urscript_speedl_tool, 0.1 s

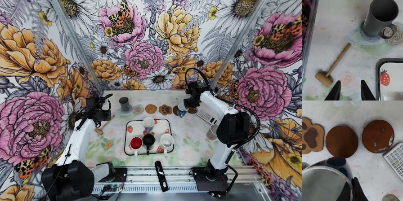R 290 652 489, 1 96 28, 100 -3 7, 7. L -303 613 386, -5 83 56, 100 0 9, 31. Camera 794, 0 76 65, 100 0 0

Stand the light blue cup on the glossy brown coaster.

speedl(in_tool([0.043, 0.100, 0.017, -0.04, 0.00, 0.08]), a=5) # right
rq_move(255) # right
speedl(in_tool([0.000, 0.000, 0.000, 0.00, 0.00, 0.00]), a=5) # left
rq_move(166) # left
